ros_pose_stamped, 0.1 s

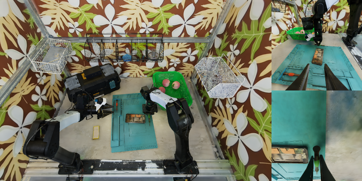R 332 -139 39, -5 0 -100, 2 -100 0, 12. L 305 115 160, 17 -96 -23, -98 -17 1, 38. Camera -124 -43 886, 63 0 -78, 0 -100 0
right_pose: {position: {x: 0.3321, y: -0.1393, z: 0.0386}, orientation: {x: 1.000, y: 0.011, z: -0.027, w: 0.000}}
right_gripper: {position: 0.0122}
left_pose: {position: {x: 0.3051, y: 0.1154, z: 0.1596}, orientation: {x: 0.603, y: -0.504, z: 0.472, w: 0.400}}
left_gripper: {position: 0.0382}

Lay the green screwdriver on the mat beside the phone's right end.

right_pose: {position: {x: 0.3362, y: -0.1375, z: 0.0242}, orientation: {x: 1.000, y: 0.011, z: -0.026, w: -0.004}}
right_gripper: {position: 0.0000}
left_gripper: {position: 0.0384}
